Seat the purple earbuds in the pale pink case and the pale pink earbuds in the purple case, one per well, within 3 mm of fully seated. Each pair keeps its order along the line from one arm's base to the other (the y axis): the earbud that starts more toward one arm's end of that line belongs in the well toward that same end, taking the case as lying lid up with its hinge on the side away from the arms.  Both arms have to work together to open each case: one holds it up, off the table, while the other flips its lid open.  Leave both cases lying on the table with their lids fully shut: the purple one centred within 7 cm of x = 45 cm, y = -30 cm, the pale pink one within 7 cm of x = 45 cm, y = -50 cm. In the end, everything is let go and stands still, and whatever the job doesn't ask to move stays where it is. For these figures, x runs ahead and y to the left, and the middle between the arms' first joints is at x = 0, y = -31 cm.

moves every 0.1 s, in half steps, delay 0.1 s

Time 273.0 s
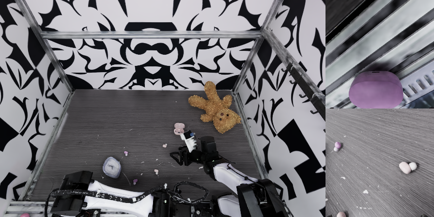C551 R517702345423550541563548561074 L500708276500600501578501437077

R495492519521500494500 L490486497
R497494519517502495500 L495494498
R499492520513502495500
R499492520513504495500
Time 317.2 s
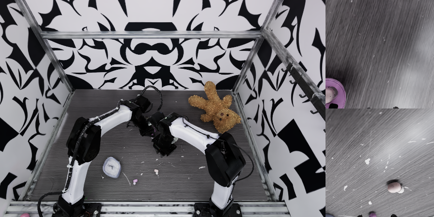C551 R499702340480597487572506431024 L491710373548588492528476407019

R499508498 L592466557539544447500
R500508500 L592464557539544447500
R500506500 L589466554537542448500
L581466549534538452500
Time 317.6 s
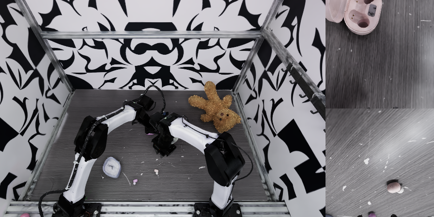C551 R499702340480597486572505431024 L501711378561579491507484402019

L569466543532532457500
L552462533526524463500
L547458531523520467500
L543458530522518469500
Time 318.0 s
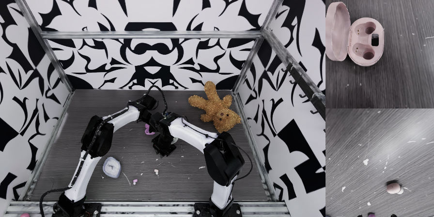C551 R499703340481597486572504431024 L508713381569572488492491401019

L544462534522516469500
L541466531521516472500
L537468528519514473500
L537466526519514473500
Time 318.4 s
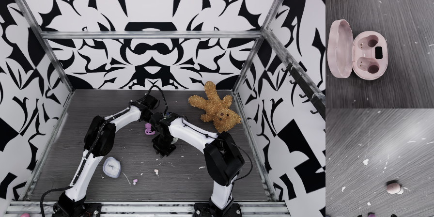C551 R499703340481597486572504431024 L511714383572568487486496401019

L537466526517514474500
L534462525518512475500
L527462524515510479500
L520462518514506481500
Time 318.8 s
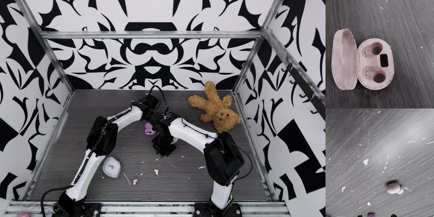C551 R499703340481597486572504431024 L513714384575565485481499402019

L520462518512506482500
L519462516510504483500
L519464516511504485500
L518468517511504485500
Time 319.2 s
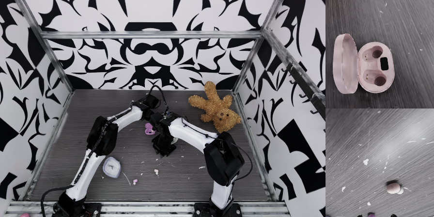C551 R499703340481597486572504431024 L514713385576563485480501402019

L514474514509502490500
L507484508506502493500
L503494503
hold
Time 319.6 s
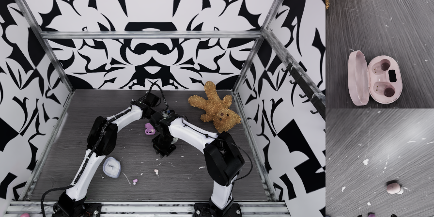C551 R499703340481597486572504431024 L516710386579559487479506402019

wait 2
L504500498
L509500496
L519498494
L530500490499500503500
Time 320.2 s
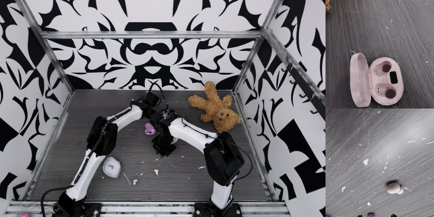C551 R499703340481597486572504431024 L517709387580559487479507403019

L540506486
L541514483498502505500
L525518488496500506500
L513526495497496508500
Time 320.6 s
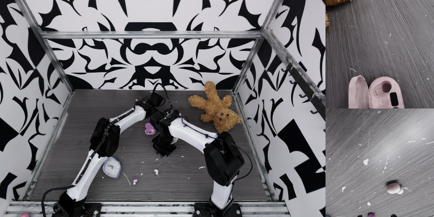C551 R499703340481597486572504431024 L523707385581557485476510404019

L503530497495494509500
L500534500495494509500
L498540501497494508500
L497542499497496508500
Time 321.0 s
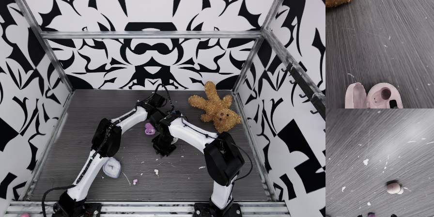C551 R499703340481597486572504431024 L525709385580557485475509403019

L497540499499496507500
L497542497497496508500
L497544497497496508500
L496544495497496508500
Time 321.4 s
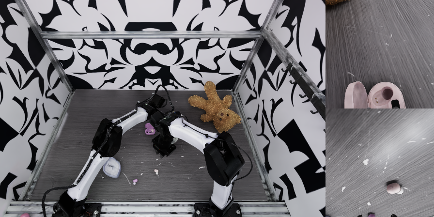C551 R499703340481597486572504431024 L525710385581557485476510404019

L496538495497496508500
L496534495495496509500
L496528495497496508500
L496528495497496508500
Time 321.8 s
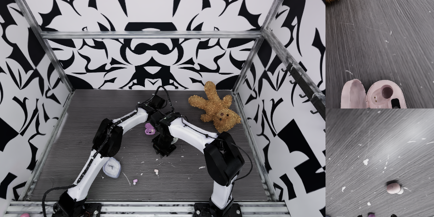C551 R499703340481597486572504431024 L525712385581557485476509403019

L496526495497496508500
L497522497497496508500
L497518497499496507500
L497512499
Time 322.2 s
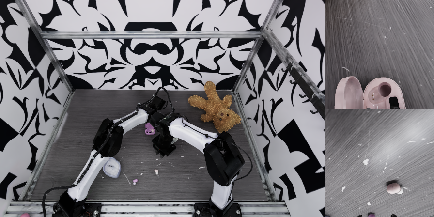C551 R499703340481597486572504431024 L525714385580559486476508403019

L497510499
hold
hold
hold
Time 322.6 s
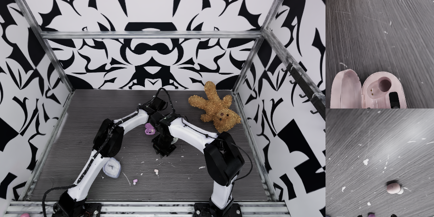C551 R499703340480597486572504431024 L524716384579560486477508403019

hold
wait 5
L500496500
L500496500499500498514
L500496500499500498506
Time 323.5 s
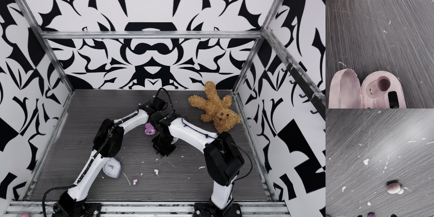C551 R499703340480597486572504431024 L524716384578561486477507403022

L500496500
hold
L500496500
hold
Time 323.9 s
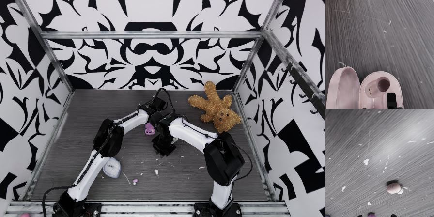C551 R499702340480597486572504431024 L524716384578561486478507403025

L500496500
R497502497500496500500 L496494502
R493502492500492500500 L492490501
R482506483497482499500 L482478499
R473510476496472500500 L475466493
R465512467493462499505 L461442490500498500500
R464514459491454499505 L449422491499494503500
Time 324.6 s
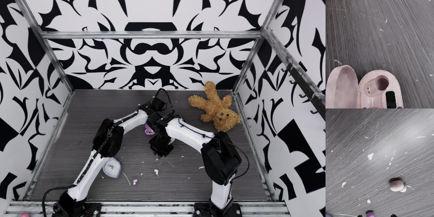C551 R496703338481597484578505437025 L523716383578560485477504403025

R463512452491450499505 L440406490494488507500
R464512448489448500500 L439394493490482508500
R464512448488448498500 L433404490484472515500
R464512450488448498500 L427422486476466521500
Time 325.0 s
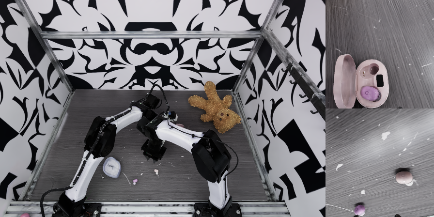C551 R488705333486597478590503457031 L515707381577562485483498402025

R466514449487448499505 L423438486471460525500
R470512447486450497505 L421444487468458528500
R472512447486450497500 L417446488466456529500
R472512447486448497500 L417444486466456529500
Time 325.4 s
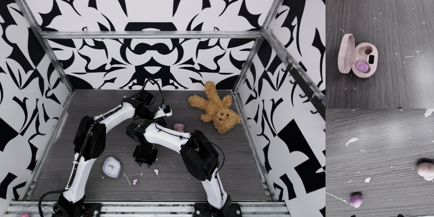C551 R480708327492596473598503482035 L506698379573567489501483401025

R474512448486450497500 L420446485468458528500
R481510454487456495500 L426450483472464527500
R490508459487464495500 L437456483477468524500
R502504467489476494500 L454462488486478519500
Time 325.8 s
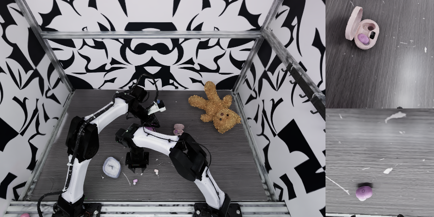C551 R473710322499595469600503505035 L496693378567574490521468408025

R506502472491480495500 L460458492491482515500
R504502472491482495500 L464454497496484510500
R500502474491482495500 L464454497496484510500
R500504474491482495500 L465452499497486510500
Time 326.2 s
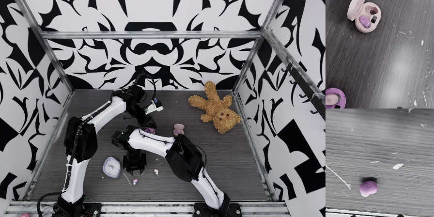C551 R472710319502595468599503515035 L492693376562577488531462413025

R503506475491484493500 L467452498499486509500
R509504479491490493500 L474456500503490507500
R507504480491490495500 L473458498503490507500
R507502480493488494500 L473458498501490508500
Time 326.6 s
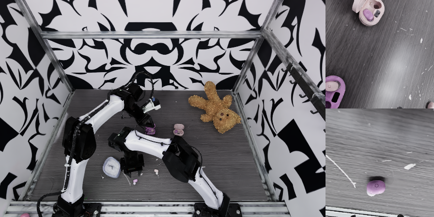C551 R470711318504594467598503521035 L489691376561579488537459416025

R507502480493490494500 L474458500503492507500
R507502480493492494500 L477460501504494505500
R512502482493494492500 L479464502506496504500
R514502486493496492500 L483466500506496504500
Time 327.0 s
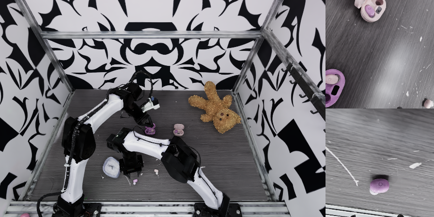C551 R469711317505594467597503525035 L488690375560579488540458418025

R512502487493498494500 L486466502508496503500
R514502486493498494500 L486464502508498503500
R512502487493498494500 L488468503509498501500
R511504489496498495500 L491478504507498501500
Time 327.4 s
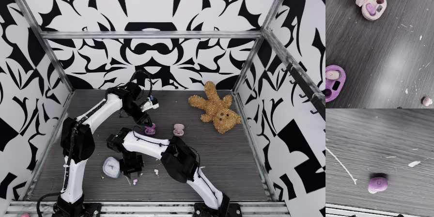C551 R470711316507594466597503526035 L487687375559580490541459418025

R508504493 L494494500
R503502497 L497508499
R503502497 L499512498
L502510499
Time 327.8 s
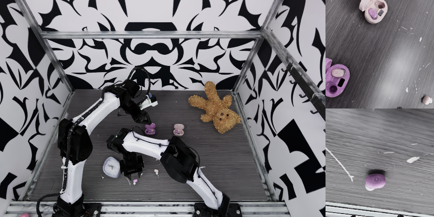C551 R470711315508593464596502527035 L486684376559581493542462417025

L502510499
L501510497
L502510499
L502510499
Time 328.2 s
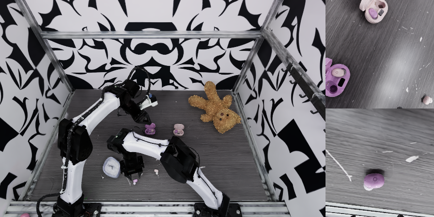C551 R471711315509593464596501527035 L486684376559581493542462417025

L502510499
L502508499
R497506503 L502508499
R498512505 L501508497
R496524510502498504500 L502508499
R493534516502496506500 L502508499
R492528516502496506500 L502506499
R489526515503496507500 L500506500
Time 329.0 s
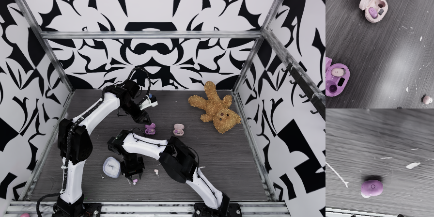C551 R471714315510593464596501528035 L486684376558581493542462417025

R488524513503496507500 L500506500
R490524513503496507500 L501504502
R490522513503498507500
R493520509504498505500
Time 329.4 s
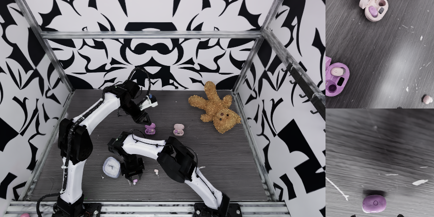C551 R470718315509593464595502530035 L486685375558581492542462418025

R492518507
R494518507
R494516507
R493514505
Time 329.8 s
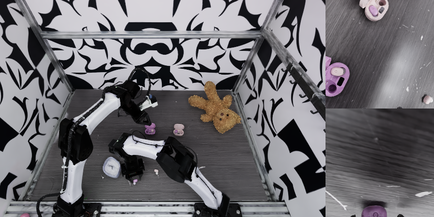C551 R470720315509593464595503530035 L486685376558581492542462418025

R491510506
R493508505
R494506507
R494504507
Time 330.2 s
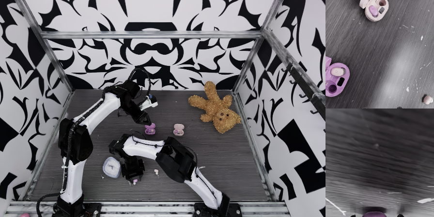C551 R470721315508593464595503530035 L486685376558581492542462418025

R494504507
R494504507
R494502507
R498502505
R500500504
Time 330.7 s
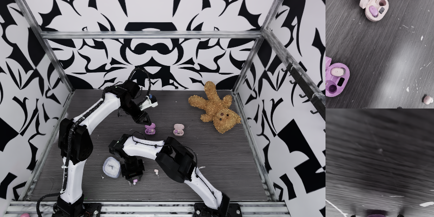C551 R470721315508593465595504530035 L486685376558581492542462418025

R500500504
hold
hold
hold
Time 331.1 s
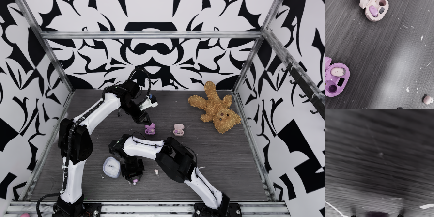C551 R470722316508594465595504531035 L486685376558581492542462418025

R501498502500500500495
R500498500500500500495
R500498500498500501494
R500498500498500501494
R500498500500500500494
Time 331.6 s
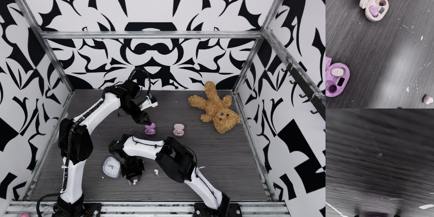C551 R470722316508594466595503531028 L486685376558581492542462418025

R500498500500500500494
R500498500498500501494
R500498500498500501494
R499498498500500500494
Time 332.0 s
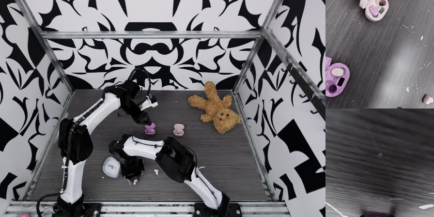C551 R470722316508594466595503531020 L486685376558581492542462418025

R499498498500498500494
R499498498500500500495
R500498500500500500507
R500492500
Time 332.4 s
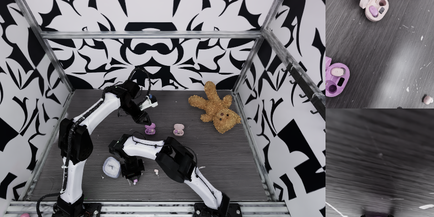C551 R470722316508594466595503531019 L486685376558581492542462418025

R501486502
R512472508502496504500
R526460515505494507500
R547448526509488511500
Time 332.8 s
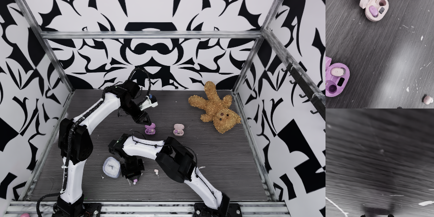C551 R470721316508593465595504532019 L486685376558581492542462418025

R565438538513486516500
R559438545516484519500
R557448550517482521500
R559460549520478522500
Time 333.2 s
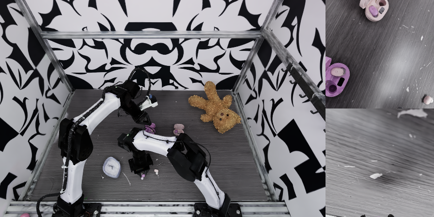C551 R480714320505595468593507536019 L486685376558581492542462418025

R568468550520476522500
R547472541518482518500
R543472547519480520500
R546474550522478521500
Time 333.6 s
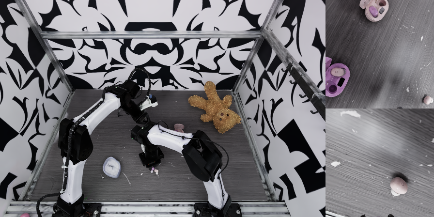C551 R490710327500596473590512543019 L486685376558581492542462418025

R563474550522476521500
R549474545519480520500
R546474548522478521500
R548478549522476521500
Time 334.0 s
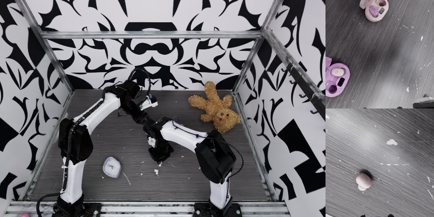C551 R500707334494598479585516550019 L486685376558581492542462418025

R560478553522474523500
R545478547521480520500
R543478547522478521500 L502502495498500501500
R543480547522474521500 L503504490497498503500
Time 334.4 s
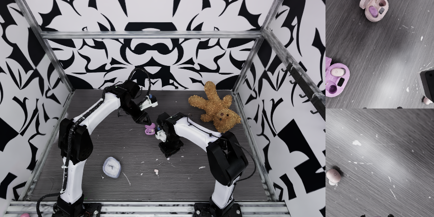C551 R510705341488598485580519557019 L486685376558581492542462418025

R555480551523472525500 L502508488496496506500
R541480544520478522500 L500506489498496505500
R537480543522474523500 L502514478496492510500
R536480546523470525500 L502520467494490517500
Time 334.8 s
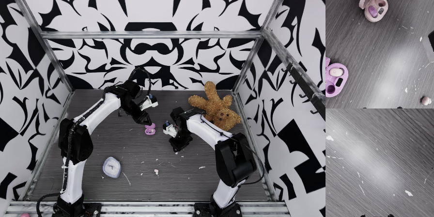C551 R520703348481598490573521565019 L486685375558581492543461419025

R543480552524470527500 L499524461494486522500
R553478561527468530500 L500518452495482526500
R549478562530464531500 L499516449495478530500
R533478554529466529500 L496512454497478529500
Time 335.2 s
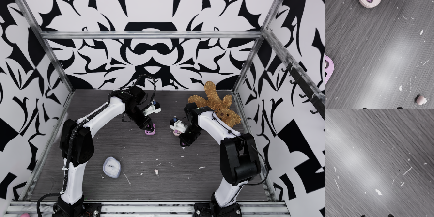C551 R529702355472596494564523573019 L489691368551585488550460423025

R529480561531464533500 L497518450496474532506
R530484568534460536500 L492528443492470538506
R516488554527466530500 L487520458496474532500
R516490554529466529500 L490522454495474535500
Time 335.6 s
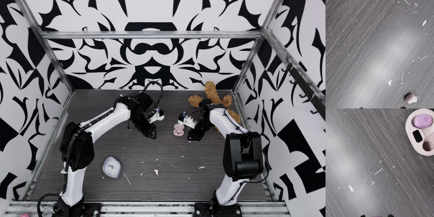C551 R538701363460592500551522583019 L492695360540591488561464430031

R512488556531462533500 L486526445492470538500
R508492562535460538500 L485534431488466544505
R512496560534460540500 L487542419485466549505
R497498551534458542500 L485546420486464551500
